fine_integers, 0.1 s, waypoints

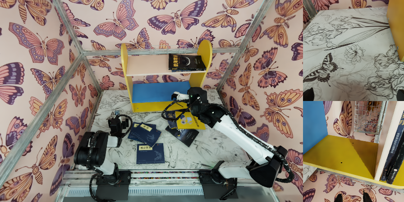R 375 -160 366, 95 -14 -27, 28 5 96, 22. L 374 318 79, 90 16 -40, 13 -99 -11, 94. Camera -126 66 883, 64 1 -77, -1 -100 -2
37505,-16012,36640,14198,13385,9081,2183,37352,31832,7910,-25031,-728,-16190,9360

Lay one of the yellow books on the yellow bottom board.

35700,-16618,32350,14404,13387,9778,3182,37364,31838,7933,-25022,-732,-16199,9360
